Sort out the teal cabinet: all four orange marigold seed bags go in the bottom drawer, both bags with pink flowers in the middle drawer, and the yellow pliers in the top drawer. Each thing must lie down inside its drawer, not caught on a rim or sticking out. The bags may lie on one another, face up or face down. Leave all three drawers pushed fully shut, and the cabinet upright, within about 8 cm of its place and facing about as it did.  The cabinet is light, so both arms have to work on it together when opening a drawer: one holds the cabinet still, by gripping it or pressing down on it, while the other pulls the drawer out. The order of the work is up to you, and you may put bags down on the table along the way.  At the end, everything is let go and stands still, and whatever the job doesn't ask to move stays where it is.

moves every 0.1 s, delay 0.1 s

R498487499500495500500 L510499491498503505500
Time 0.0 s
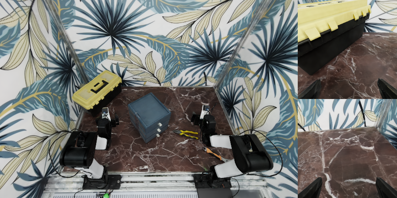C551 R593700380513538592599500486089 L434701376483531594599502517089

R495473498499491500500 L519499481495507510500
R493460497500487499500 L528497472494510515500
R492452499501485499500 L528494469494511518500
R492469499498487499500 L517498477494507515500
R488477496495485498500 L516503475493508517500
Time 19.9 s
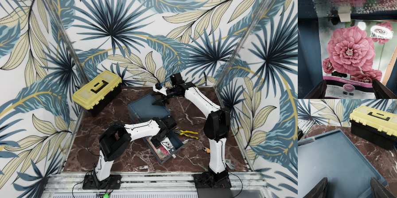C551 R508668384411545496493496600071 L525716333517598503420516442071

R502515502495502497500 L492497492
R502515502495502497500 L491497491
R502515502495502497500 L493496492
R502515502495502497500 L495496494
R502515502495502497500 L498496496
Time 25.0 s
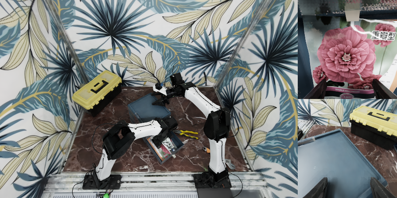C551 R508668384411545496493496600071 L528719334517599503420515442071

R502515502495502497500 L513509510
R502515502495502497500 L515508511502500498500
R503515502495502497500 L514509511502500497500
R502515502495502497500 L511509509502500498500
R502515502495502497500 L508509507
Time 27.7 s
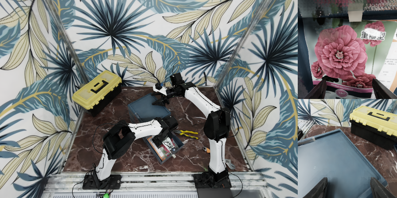C551 R508668384411545496493496600071 L527719334516599502420515442072

R502515502495502497500 L491486494502500497500
R502515502495502497500 L494487497503500496500
R502515502495501497500 L495488497503500496500
R502515502495502497500 L495490497503500497500
R502515502495502497500 L496490497503500497500
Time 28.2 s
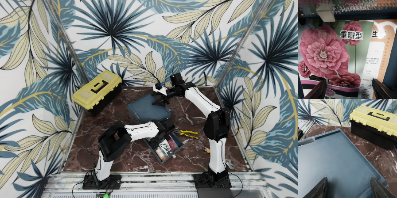C551 R508668384411545496493496600071 L522719331516599502419514442072

R502515502495501497500 L497489498503500497500
R502515502495502497500 L498488499503500497500
R502515502495502497500 L500487501503500497500
R502515502495502497500 L500487501502500497500
R502515502495502497500 L500487501502500497500
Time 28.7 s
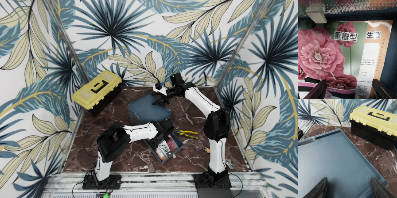C551 R508668384411545496493496600071 L522720330516599502419515443072

R502515502495502497500 L500487501502500497500
R502515502495502497500 L500489501502500497500
R502515502495502497500 L500493501
R502515502495502497500
R502515502495502497500
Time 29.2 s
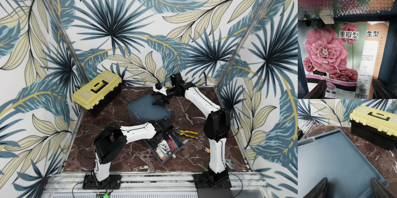C551 R508668384411545496493496600071 L522716330519598504420518443072

R502515502495502497500 L499502500
R502515502495502497500
R502515502495502497500
R502515502495502497500
R502515502495502497500
R503515502495502497500 L500504500
R502515502495502497500 L500508500
R502515502495501497500 L500511500
R502515502495502497500 L501513500
R502515502495502497500 L502513501
R502515502495502497500 L502514501
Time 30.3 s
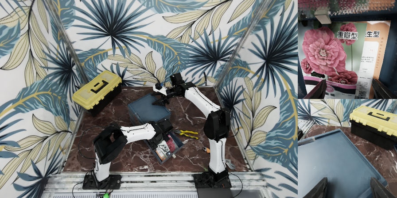C551 R508668384411545496493496600071 L522718330520598505420519443072

R502515502495502497500 L501513500
R502515502495502497500 L499512499
R502515502495502497500 L502510501
R502515502495502497500 L505509504
R502515502495502497500 L508509506
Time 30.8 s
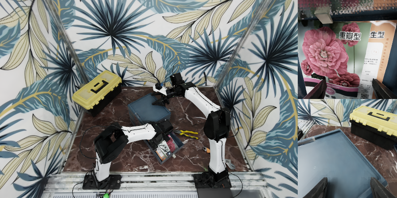C551 R508668384411545496493496600071 L522719330521598505420520443072

R502515502495502497500 L512506508
R502515502495501497500 L513506509
R502515502495502497500 L512506508
R502515502495502497500 L511506507
R502515502495502497500 L510507506
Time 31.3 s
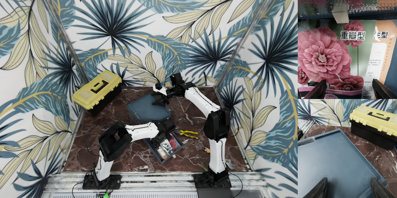C551 R508668384411545496493496600071 L526719333521598505420520444072

R502515502495501497500 L508507505
R503515502495502497500 L508507505
R502515502495502497500 L508507506
R502515502495502497500 L508507506
R502515502495502497500 L506508504
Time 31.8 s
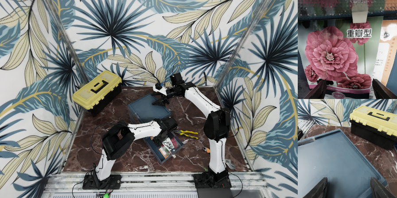C551 R508668384411545496493496600071 L529719335521598505420520444072

R502515502495501497500 L504508502
R502515502495502497500 L504507502
R502515502495502497500 L504507502
R502515502495501497500 L504507502
R502515502495501497500 L504507502
R502515502495502497500 L504507503
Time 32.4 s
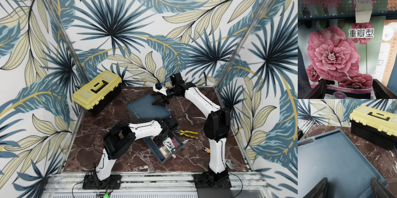C551 R508668384411545496493496600071 L529719335519598504420518444072

R502515502495502497500 L503506502
R502515502495501497500 L503506502
R502515502495502497500 L504506502
R502515502495502497500 L504506502
R502515502495502497500 L504505502
R502515502495501497500 L503505502
R502515502495502497500 L503505502
R502515502495502497500 L503505502
R503515502495502497500 L503505502
R502515502495502497500 L503505502
R502515502495502497500 L503505502
R502515502495502497500 L504504502
R502515502495502497500 L504503502
R502515502495502497500 L504502502502500498500
R502515502495502497500 L503501502502500497500
R502515502495502497500 L503500502502500497500
R502515502495501497500 L503499503503500496500
R502515502495502497500 L503498502503500496500
R502515502495502497500 L503497502504500495500
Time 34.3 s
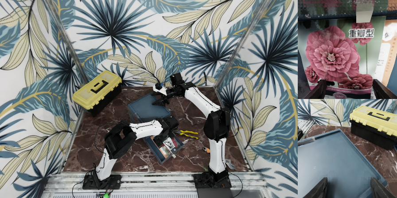C551 R508668384411545496493496600071 L530720335518598503419517443072

R503515502495502497500 L503496503504500495500
R502515502495502497500 L503496503504500495500
R502515502495501497500 L503495503504500495500
R502515502495501497500 L503494503504500495500
R502515502495502497500 L503493503505500494500
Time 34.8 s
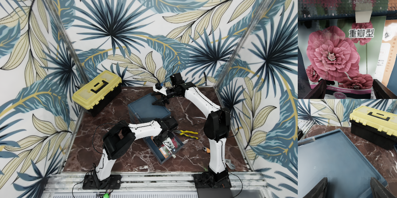C551 R508668384411545496493496600071 L530720335521598505420520444072

R502515502495502497500 L503492503506500492500
R502515502495502497500 L502492503507500491500
R502515502495502497500 L502491503507500490500
R502515502495502497500 L502491502508500490500
R502515502495502497500 L502490502508500490500
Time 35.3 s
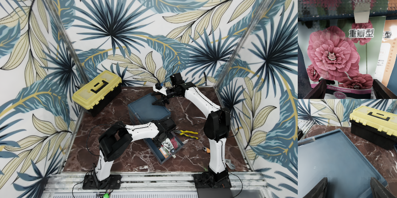C551 R508668384411545496493496600071 L529719335527596509421528445072

R502515502495502497500 L501490502508500490500
R502515502495502497500 L501490503508500490500
R502515502495502497500 L501490502508500490500
R502515502495502497500 L501489502508500490500
R502515502495502497500 L501489502508499490500
